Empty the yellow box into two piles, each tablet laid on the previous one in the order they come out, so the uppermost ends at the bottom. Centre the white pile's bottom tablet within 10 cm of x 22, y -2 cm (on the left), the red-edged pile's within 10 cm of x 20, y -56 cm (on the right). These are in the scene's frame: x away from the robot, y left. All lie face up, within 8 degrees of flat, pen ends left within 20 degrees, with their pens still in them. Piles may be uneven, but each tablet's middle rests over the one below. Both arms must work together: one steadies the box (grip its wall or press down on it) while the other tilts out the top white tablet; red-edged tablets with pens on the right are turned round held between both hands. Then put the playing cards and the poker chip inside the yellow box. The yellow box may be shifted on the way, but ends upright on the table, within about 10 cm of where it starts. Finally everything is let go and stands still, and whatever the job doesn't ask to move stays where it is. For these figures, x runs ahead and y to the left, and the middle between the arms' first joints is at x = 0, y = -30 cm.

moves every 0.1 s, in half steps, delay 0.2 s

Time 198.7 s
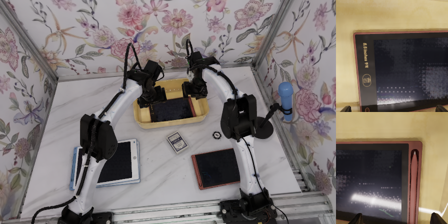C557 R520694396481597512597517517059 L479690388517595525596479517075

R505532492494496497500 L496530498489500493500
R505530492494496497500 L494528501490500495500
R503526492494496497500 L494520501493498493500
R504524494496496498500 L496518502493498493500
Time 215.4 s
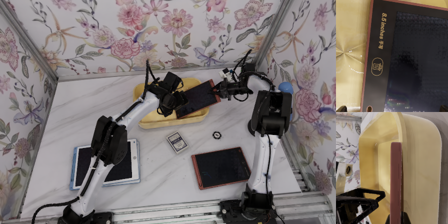C557 R542690403411543518544590506005 L506696388538586535581451532082

R498482498497500510496 L482356541535482487500
R496470498497500516496 L479338536535476485500
R496472500497500514496 L479352536535478487500
R496474500497500514496 L479362534533480487500
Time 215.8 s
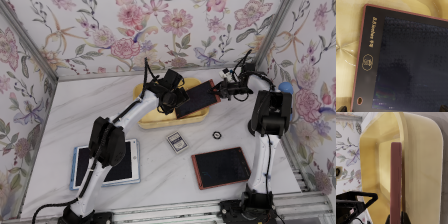C557 R541690402411542517543590505005 L507689388538584539579448534082

R498470500499500514496 L482360527536478481500
R500468500498500518496 L481360516534474477500
R500462502498500520496 L483350513537472471500
R502466502499500516496 L490350527540476473500
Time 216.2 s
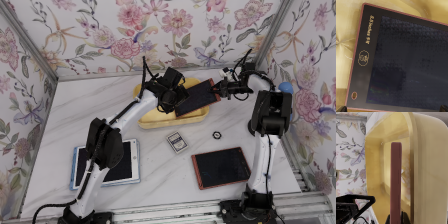C557 R541688402410539517540591505005 L506685386537583542576447538082

R502474502497500514496 L490360541540482475500
R502476500497500514496 L489362539540478475500
R500466504496502520496 L485368511539470467500
R499454508498504524496 L483362483542462457500
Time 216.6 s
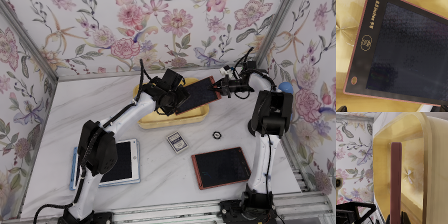C557 R541683403408535517536593506005 L507679383539579547570441541082

R499458508498504522496 L491354493544468460500
R502466504501502516496 L498346526545476464500
R502474500501502512496 L495356556545480470500
R494464499503506516496 L484378527543474466500
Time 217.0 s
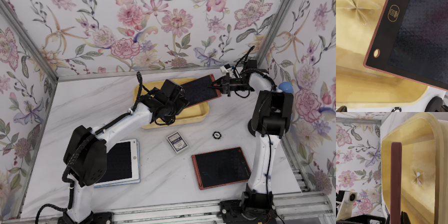C557 R540680404406529518530595503005 L507677373541575552561435546082

R486450501504510520496 L477384492544466460500
R486450503507508517496 L476382494541468461500
R479438508513510517496 L493358491550466454500
R481450510513506513496 L496352522550470458500
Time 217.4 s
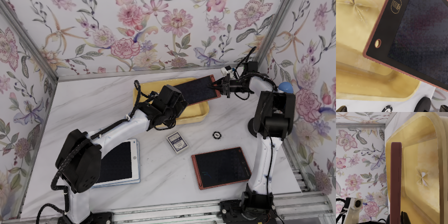C557 R540679403406525523526597498005 L505679367540572557553431549082

R468458497507508517496 L484366505550464456500
R456460496509512517496 L482372502552460452500
R449462488509516517496 L479378490557456449500
R444458493511520515496 L482374502563454447500
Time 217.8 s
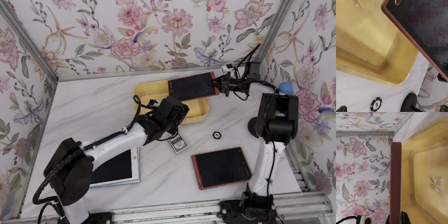C557 R538676403406520528520598498005 L507676362542562566543422546082

R448452504515524513496 L478366518567450446500
R453452506515528511496 L472366540569448446500
R455454506515532511496 L468370549569446448500
R457456506515534511496 L467382555568446452500
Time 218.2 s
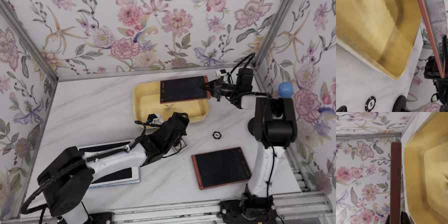C557 R528675399407514533513599494005 L507677354538545581527411536082

R457458506515534513496 L463406555564444457500
R457458506515536513496 L463426555559444469500
R459458507515536513496 L463430555556442475500
R461458505515534513496 L480420567546442478500
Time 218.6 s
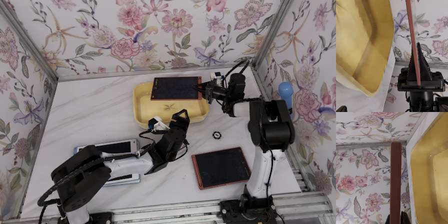C557 R519674397410511543509599493005 L508677359526522594513403519082

R464456503517532513496 L499404578538444479500
R477458506517528512496 L500392568532452477500
R493462507515522509496 L484398565526466480500
R505464510515516507496 L469422560517476485500
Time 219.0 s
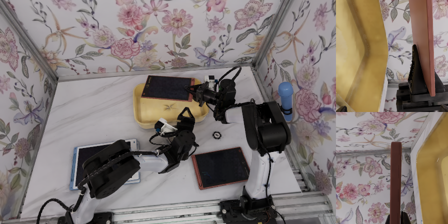C557 R512673395413509549506600492005 L512679366510511599511401510082

R511466509514514505496 L469432562515484487500
R508470505514510505496 L467436561513486487500
R508470505514510505496 L463434559513486487500
R508472505514510505496 L465432553513486487500
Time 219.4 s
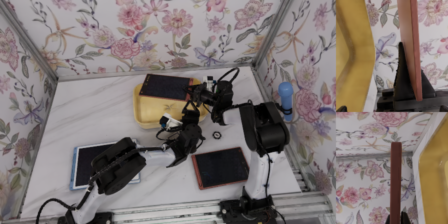C557 R510672395415508552505600493005 L514676373505507600507400506082

R508472505514510505496 L468432545515488487500
R508472505514510505496 L468432543515488487500
R506472503512508505496 L466434543515488487500
R504474502510506503496 L466430543515486487500
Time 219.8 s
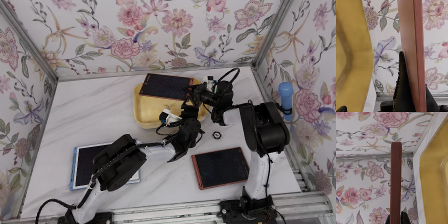C557 R511672395416507553504600493005 L514676377504507600507400507082

R502480502508504503496 L464428543515486485500
R500490500 L465428535515486487500
L465430529515488487500
R496506498 L466432527515488487500
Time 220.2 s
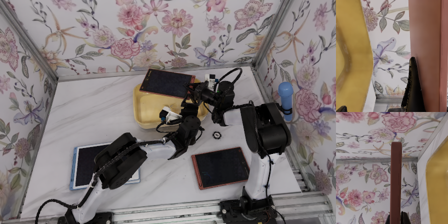C557 R512668396418503557502600499005 L514676380503507600507400507082

R498506500 L466432525515488487500
R498506500 L466432525515488487500
R500506500 L466432525515486487500
R500506500 L468434523515488487500
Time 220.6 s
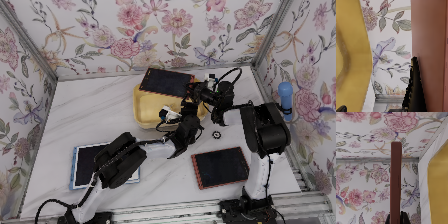C557 R511668396418502557502600499005 L514675380503507600507400507082

R500506500 L479442514513492487500
R500506500 L488456503509496491500
R500506500 L496466496507498493500
R500506500 L498472496504498494500
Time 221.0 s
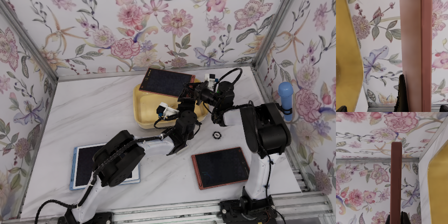C557 R511668396418502557502600499005 L510671384499502600503400502082

R500506500 L500476496
R500504500 L502482496
R500504500 L504490496
L504498496
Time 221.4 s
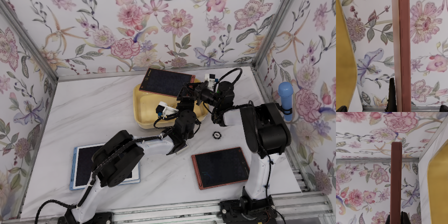C557 R511668396418503557502600498005 L509668384498500600501400500082

L502504498
L502506500
L500506500
L502506500
L502506500
L502504500
L500506500
L500504500
L500506500
L500504500
L500504500500500502460
L500504500500500502460
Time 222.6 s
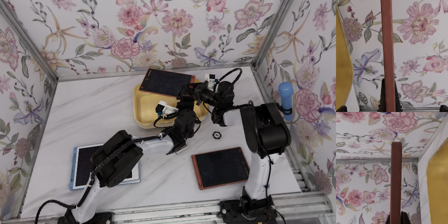C557 R511668396418503557502600498005 L509667384498500600501400500083

L500504500500500500460
L500504500500500500460
L500504500500500500464
L500504500500500500486
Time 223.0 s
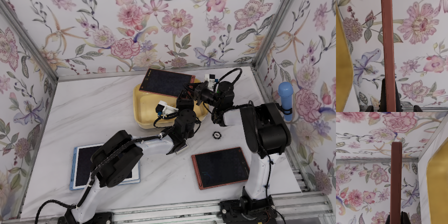C557 R511668396418503557502600498005 L509667384498500600501400500025

L500502500500500500495
L500502500500500502495
R500504500 L500502500500500502495
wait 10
R502502500500502500514 L496502502500518502495
R502504500 L490502503500534502495
R504502500500504500500 L490500505500550500495
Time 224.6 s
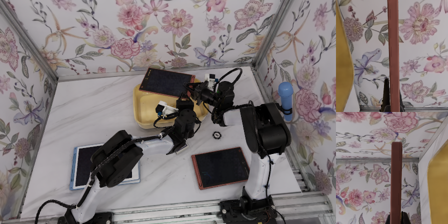C557 R511668396417503556502600499006 L509668383498500600501400500005

R506496503504506500489 L489484511502558496496
R508490503506508501489 L495480512503560494496
R512488503506510501495 L499484510501562494496
R514488501506508501500 L501490508500564496496
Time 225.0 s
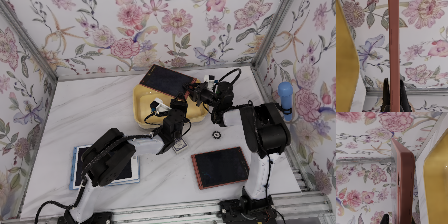C557 R511670395418505557503600496009 L507669385519502598503400501005

R514486499506508501500 L501488506500564496496
R514482495508506501500 L502484504501564494496
R515478493508506503500 L504482500502564496496
R517476489508506503500 L506478499503564494496
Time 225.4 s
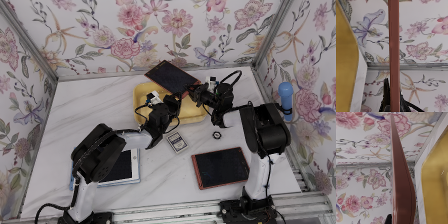C557 R512672396421506560503600495006 L506671388550504587503400503005

R517474487510506501500 L508476499503566494496
R519474488510506501500 L510474501503566494496
R517474487510506501500 L514474503504566494496
R519482486508506499500 L518480502503566494496
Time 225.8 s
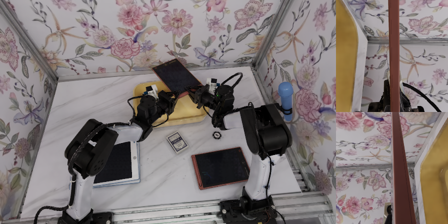C557 R513671394421506562503600494006 L505671389570504572503400504005

R519488484506506499500 L518486500502566496496
R513488485506504499500 L514486495502548496496
R509486489508502499500 L509484493503530494496
R507486493508500499500 L505484490501516494496
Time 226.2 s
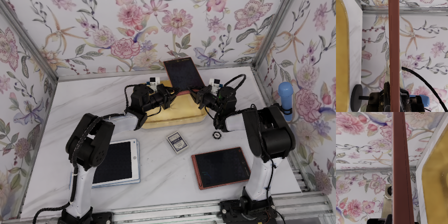C557 R516670393424505565502600495005 L506670392587504548502400503005

R504488494506500499500 L503484490503514494496
R504486494506498499500 L503484490503514494496
R503486494506498499500 L503484490503514494496
R502488496506498499500 L503486492503512494496
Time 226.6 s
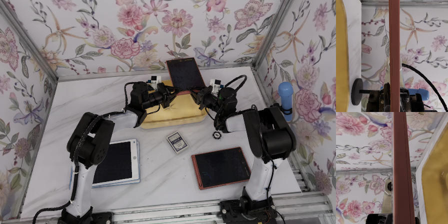C557 R516670393424505565502600495005 L507669392590504544503400503005

R502492496 L503490492500510496496
R502494498 L503492492500508496496
R500496498 L503492494500504496496
R502496498 L502492496
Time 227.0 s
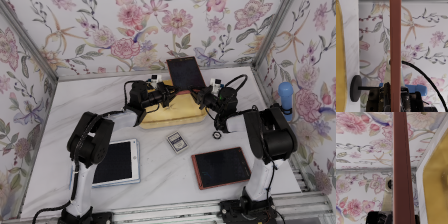C557 R516669392424504565503600497005 L507669392591502541502400502005

R502496500 L504492496
L504494498
L502496498
L504496498
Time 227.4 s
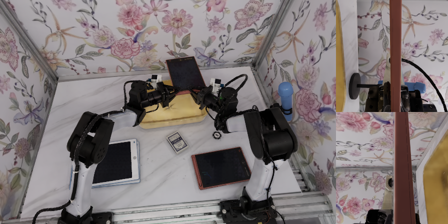C557 R516669392423504564503600498005 L507668391592501540501400502005

R502502504
R502502504
R502502504
R502502504
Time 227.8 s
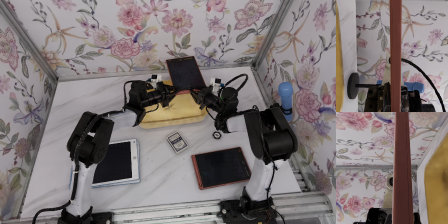C557 R516668392423503564503600499005 L506668391592501539500400503005

R502504502
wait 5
R504504498498520500494 L504500504500502500514
R508504495500536500494 L507500509500506502500
R515504493500552500495 L511498511500508502500
R515500493502558498495 L513504515498508502489
R513502493502560498495 L513506515498506502489
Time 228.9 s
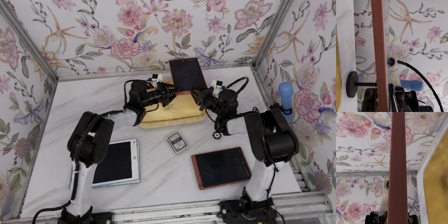C557 R518669391432503573502600497005 L508667391593500536499400501018

R513508489500560496495 L513508513498508502495
R513514487498560496495 L515506509496508502500
R513514485498560496495 L517506508496508504500
R514514481498560496495 L520506504496508504500
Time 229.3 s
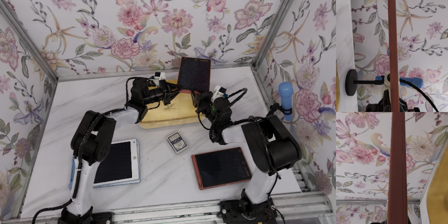C557 R520667390456502590501600498005 L510667392595499532499400500006

R514514479499560494495 L524506502496510504500
R514516475497560494495 L526508498496510504500
R514518473495560494495 L528510498494510503500
R512518475495560492495 L528512496494508503500
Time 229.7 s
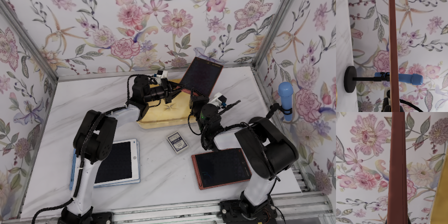C557 R521666387485500599499600500005 L512666392596499527499400500006

R508518477493560491495 L528514498494506503500
R504522478493556491495 L526518498492506503500
R504526478491552491495 L526524496490506505500
R502528480491542489495 L524526496490504505500
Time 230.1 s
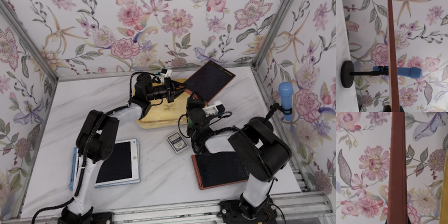C557 R523665384515499599498600501005 L515664391598498521498400497006

R498526480491538489495 L523526494488504505500
R496526480491538489495 L523524492488504505500
R494524481489536489495 L521524492488504505500
R493524485489526489495 L518524496488504505500
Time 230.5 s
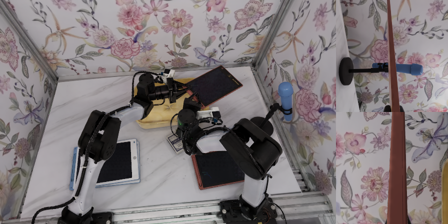C557 R524665381533500594498600501005 L517664390598498518498400497006

R493524491491514489495 L514524499488502505500
R490526495491506489495 L512526501488500505500
R486526499491502489495 L508528503488500505500
R484524501491500489495 L506526504488498505500
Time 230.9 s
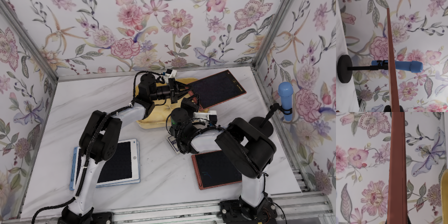C557 R525665379545500589498600501005 L519664389599497516498400497006

R484524501491498489495 L503524506488498505500
R484520501491496491495 L504520504490498505500
R486512501493496491495 L502512504494498503500
R486506501496494496495 L502504504
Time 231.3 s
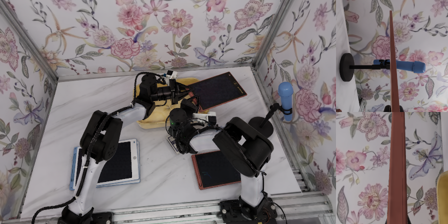C557 R525667379548501588501600498005 L520667389599500516500400501005

R486504501498494498495
R486504501498494498495
R488502501498494498495
R488502501498494498495
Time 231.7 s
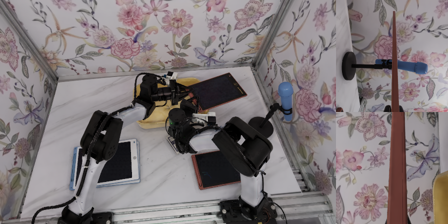C557 R525668379549501587502600497005 L520667389599501516501400502005

R488500499500494498495
R488500501500494498495
R488500501500494500495
R490500499
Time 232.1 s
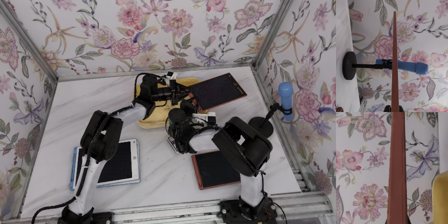C557 R525668379549501587502600497005 L520668389599501516501400503006

R490500499 L502496500
R488500499 L502496500
R490500499500494500540 L500496500502500498494
R490500499500494500540 L500496500502500498494
R496500500500498500532 L500496500
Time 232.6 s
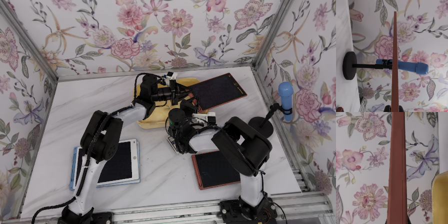C557 R524668379548502588503600497011 L520668389599501516501400503005

R528496506502510502507 L496498502
R536496505502514504500 L492498505
R532496505502514504500 L492498505
R524496502504510504500 L494500503
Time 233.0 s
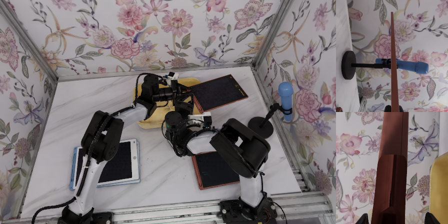C557 R519669379541502591504600496049 L521667388599501515501400503005

R516494497504508504500 L496500502
R497494470504494504500 L496502502
R479496444504480504500 L496502502
R472496431504472504500 L496502502
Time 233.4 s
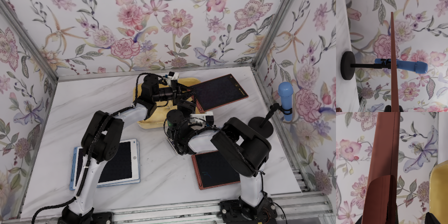C557 R522669379544502590504600495049 L521667388599500515500400502005

R456466426502460504500 L496504502
R454444430500454502500 L496504502
R462420447492452495500 L496504502
R469414461485454487500 L498504502
